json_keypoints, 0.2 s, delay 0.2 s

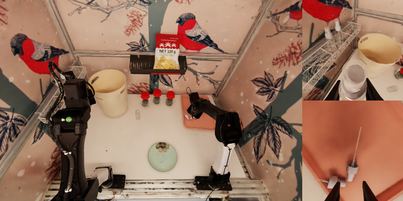R 455 -272 72, 36 -22 -91, -62 -78 -5, 34. L 262 389 470, 78 45 -43, 49 -87 -2, 34. Camera -153 78 916, 66 -1 -75, 1 -100 3
{"right": {"points": [412.4, -244.9, 180.6, 472.1, -250.6, 73.2, 438.8, -292.6, 70.4]}, "left": {"points": [167.7, 334.7, 521.9, 275.0, 364.9, 469.9, 248.3, 412.4, 471.0]}}

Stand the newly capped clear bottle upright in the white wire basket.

{"right": {"points": [420.9, -251.7, 188.3, 468.0, -239.7, 75.5, 446.8, -287.9, 73.8]}, "left": {"points": [182.1, 375.8, 530.1, 269.8, 444.7, 482.5, 245.3, 467.9, 483.1]}}
